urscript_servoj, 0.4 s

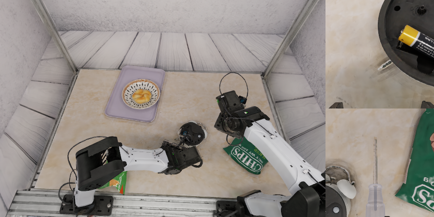R joints 22 77 64 -57 16 44, 289 -242 170, 41 -14 -90, -43 -90 -6, 17. L joints -69 113 66 -23 -40 -40, 246 -37 48, 70 -3 -71, -28 -93 -24, 71. Camera -96 -1 867, 55 3 -83, 4 -100 0
servoj([0.3760, 1.3401, 1.1202, -1.0022, 0.2775, 0.7739]) # right
rq_move(205) # right
servoj([-1.2095, 1.9688, 1.1606, -0.4062, -0.6971, -0.6963]) # left
rq_move(51) # left

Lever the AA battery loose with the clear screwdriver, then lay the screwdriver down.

servoj([0.4755, 1.2448, 0.8354, -0.7741, 0.4802, 0.7457]) # right
rq_move(255) # right
servoj([-1.1018, 1.8603, 1.1083, -0.5037, -0.4803, -0.4891]) # left
rq_move(47) # left
